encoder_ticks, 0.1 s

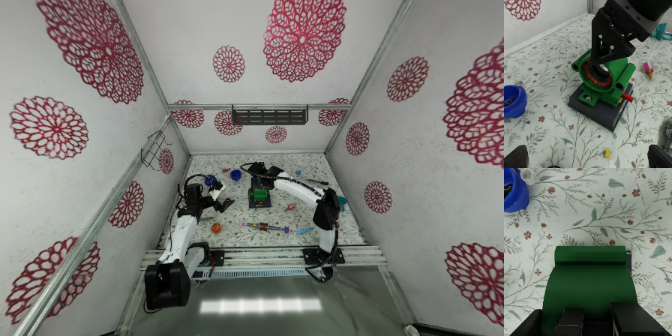R joints 47 113 103 -59 16 43, 343 7 160, 47 7 -88, 4 -100 -6, 70. L joints 4 56 33 -16 53 32, 262 188 188, 52 -77 -37, -83 -56 0, 93. Camera -137 65 878, 65 -1 -76, -2 -100 0
2588,3334,3221,1374,2229,2541,70,2096,2680,2420,1870,2648,2412,93

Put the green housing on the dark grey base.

2593,3369,3255,1336,2227,2552,29,2096,2680,2420,1870,2648,2412,93
